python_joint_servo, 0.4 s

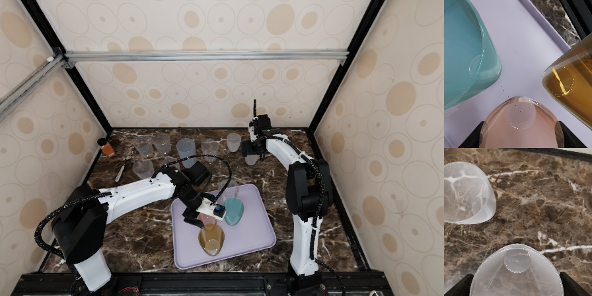R joints 11 121 99 -37 0 0, 519 -211 92, 49 9 -87, 17 -98 -1, 88. L joints -43 106 75 -49 28 69, 209 -12 75, -23 -44 -87, -89 45 1, 74. Camera -61 -58 798, 64 -1 -77, -1 -100 1
right.servo_j([0.190, 2.119, 1.722, -0.648, 0.004, 0.004])
right.gripper.move(0.088)
left.servo_j([-0.759, 1.857, 1.307, -0.857, 0.492, 1.211])
left.gripper.move(0.074)

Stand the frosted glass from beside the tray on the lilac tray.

right.servo_j([0.191, 2.124, 1.726, -0.647, 0.004, 0.006])
right.gripper.move(0.074)
left.servo_j([-0.759, 1.858, 1.295, -0.838, 0.492, 1.211])
left.gripper.move(0.089)
